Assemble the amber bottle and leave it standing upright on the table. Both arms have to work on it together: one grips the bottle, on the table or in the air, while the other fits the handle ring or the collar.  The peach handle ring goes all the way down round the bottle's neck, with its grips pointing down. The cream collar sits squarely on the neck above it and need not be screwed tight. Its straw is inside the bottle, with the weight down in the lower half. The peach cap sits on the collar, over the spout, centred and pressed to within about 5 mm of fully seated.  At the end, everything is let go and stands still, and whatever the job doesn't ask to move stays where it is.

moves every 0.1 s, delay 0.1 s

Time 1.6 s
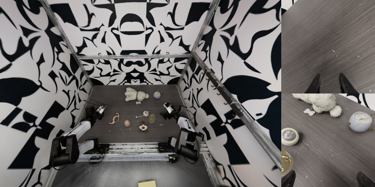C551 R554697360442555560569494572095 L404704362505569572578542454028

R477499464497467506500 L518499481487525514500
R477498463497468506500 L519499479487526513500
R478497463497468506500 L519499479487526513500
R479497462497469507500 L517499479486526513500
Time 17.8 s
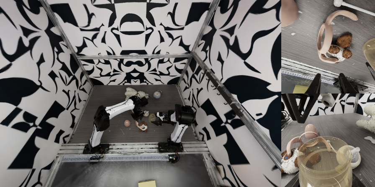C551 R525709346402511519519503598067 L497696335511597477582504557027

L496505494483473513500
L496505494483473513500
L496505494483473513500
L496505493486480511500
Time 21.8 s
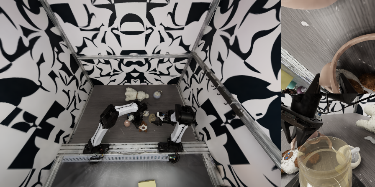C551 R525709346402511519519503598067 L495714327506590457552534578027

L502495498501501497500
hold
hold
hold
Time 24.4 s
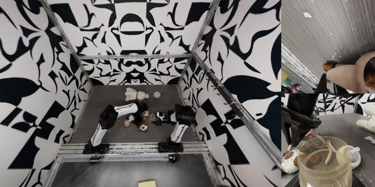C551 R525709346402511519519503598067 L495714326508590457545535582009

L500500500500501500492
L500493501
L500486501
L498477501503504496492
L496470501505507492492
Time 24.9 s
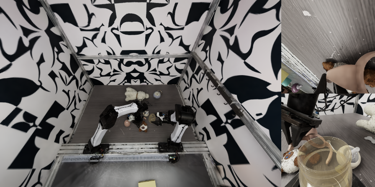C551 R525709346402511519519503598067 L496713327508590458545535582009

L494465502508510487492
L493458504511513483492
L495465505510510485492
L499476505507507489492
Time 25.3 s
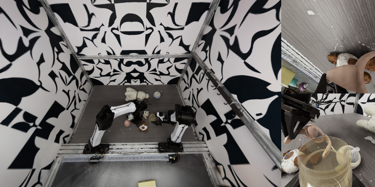C551 R525709346402511519519503598067 L495705326513591462557525579009

L499488505505503494492
L498493504503502496492
L498493504503501497492
L498492504503500497492
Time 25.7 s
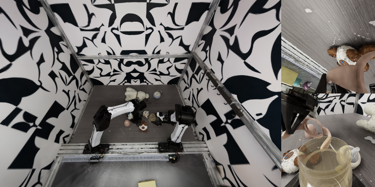C551 R525709346402511519519503598067 L495704326515592463560522577009

L499492504502500497492
L499492504502499497492
L500494503
L500497501
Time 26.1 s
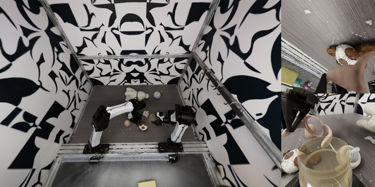C551 R525709346402511519519503598067 L495702327517592465560518578009

hold
hold
hold
R500492497 L497500499503504499492
R500484493 L495500499506507498492
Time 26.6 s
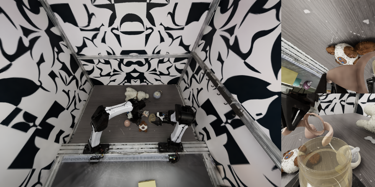C551 R525709346402511519519503598067 L495702327518592465560518578009

R501487479500502500490 L493498500511512496492
R501493468502504499490 L494494502514515494492
R501501467501504500490 L496494503513514494492
R502507483502503499490 L500495505515516493492
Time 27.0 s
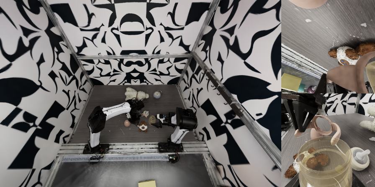C551 R524707336403512520521508598067 L491701328518595473568508573009

R504510500505502499490 L502498506516519493492
R503508505506501499490 L505498506519521493492
R503505504505501499490 L507497508520522492492
R503502505505501497490 L510496510521523491492
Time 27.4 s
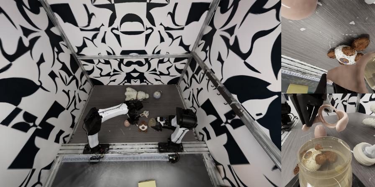C551 R524709335403510520521507598067 L490700328520597483580494560009

R503502504503501497490 L512496512521523491492
R503502504503501497490 L514497513522523491492
R503502504502501497490 L516496514522523491492
R503502505502501498490 L518496514522523491492
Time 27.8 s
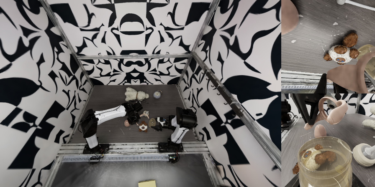C551 R524709335403510520521504598067 L492700330525597495589479540009

R502502504 L520494516522523490492
R501502502 L522494517523523490492
L524493518523523490492
L526492518523523489492
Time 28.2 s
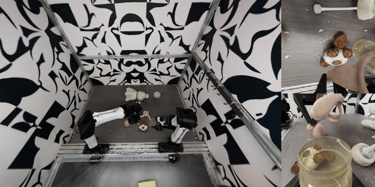C551 R525709335403510521521503598067 L494700333531595506593468516009

L527491518523523489492
L525491516524523489492
L525489515524523488492
L524488514524523488492
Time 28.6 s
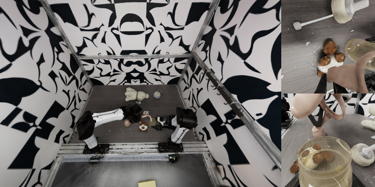C551 R525709336403510521521502598067 L498700336540590515592461491009

L526487515524524487492
L527486515525524487492
L527485515525524487492
L527484515525524486492
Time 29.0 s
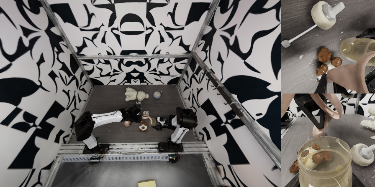C551 R525709336403511521521502598067 L501701339551583521583460461009

L528482515524524485492
L528481516524523485492
L528480516524523484492
L528481515524524484492
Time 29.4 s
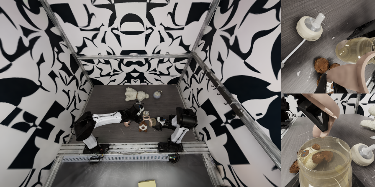C551 R525709336403511521521502598067 L505700341561576523571462440009

L528483514524524485492
L528484514524524486492
L528487513524525486492
L527492511523525487492
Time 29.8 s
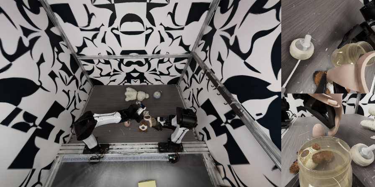C551 R525709336403510521521502598067 L509697344573565523552469421009

L525494510522525487492
L525493509523525487492
L525491508523525487492
L525491507523525486492
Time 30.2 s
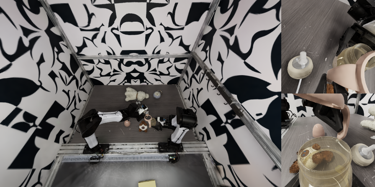C551 R525709336403510521521501598067 L513699347582555516530482406009

L525490506524526486492
L528489506523524486492
L531486507523523485492
L532487506518517487492
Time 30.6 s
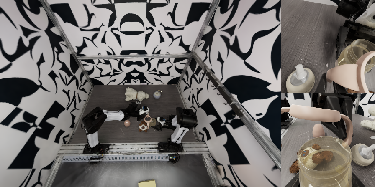C551 R525709336403510521521501598067 L517701348587549508512494401009

L529490504513512489492
L525493503509508491492
L523494501506506493492
L521494501505504493492
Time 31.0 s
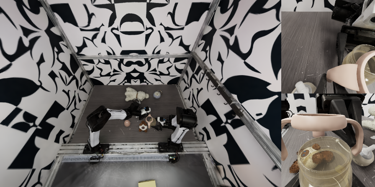C551 R525709336403510521521501598067 L521701350589545505505501400009

L521494500505504494492
L522496498504504494492
L523497499504504494492
L520496500504503494492
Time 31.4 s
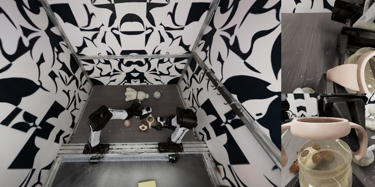C551 R525709336403510521521501598067 L524702350590544504504501400009

L517495501504503494492
L514493501504502494492
L514492502504502494492
L514493502503502495492
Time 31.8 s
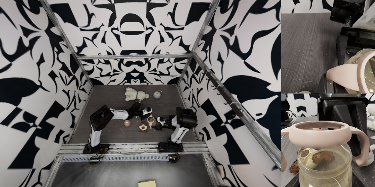C551 R525709336403510521521501598067 L524702349590544504503502400009

L513493501503502495492
L511494500503502496492
L507495499502502497492
L504496500
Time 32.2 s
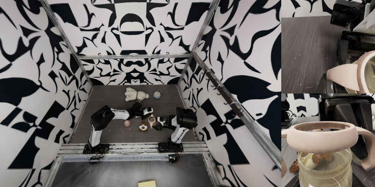C551 R525709336403510521521501598067 L527701350591541504502504400009

L502498500
hold
hold
hold
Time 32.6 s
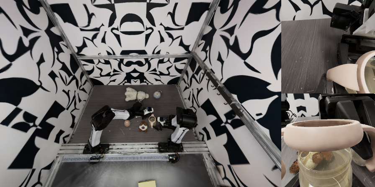C551 R525709336403510521521501598067 L528700350592540504502505400009

hold
hold
hold
L502505500497500497492
L506509499494501493492
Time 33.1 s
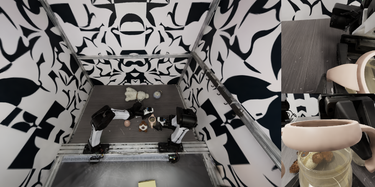C551 R525709336403510521521501598067 L528701350592539503501505400009

L506511499494501492492
L503510500496500493492
L500504500498500495492
L499502500499499496492
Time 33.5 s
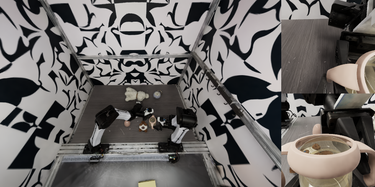C551 R525709336403510521521501598067 L530704349594533500500501400009

L497507500
L495513499498499501492
L493516499497498503492
L492516498497498504492
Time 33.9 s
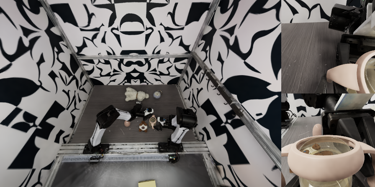C551 R525709336403510521521501598067 L531705350595532500500501400009

L494515498497498504492
L495515499497498504492
L496514499497498505492
L497512499498498505492
